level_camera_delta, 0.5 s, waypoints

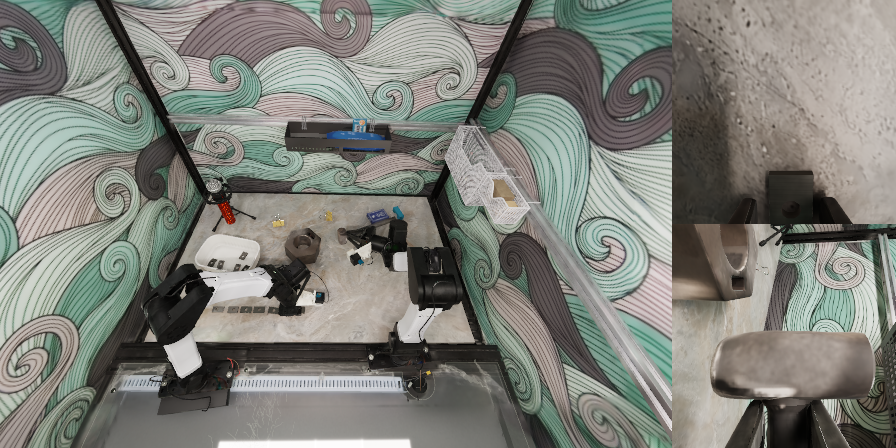R 74 728 541, -87 19 45, -14 -98 15, 20. L -106 864 317, 25 97 -1, -1 -1 -100, 35. Camera 882, 2 77 63, 100 -3 0

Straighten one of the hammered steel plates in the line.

R500500500500500500480 L493490500501499501501
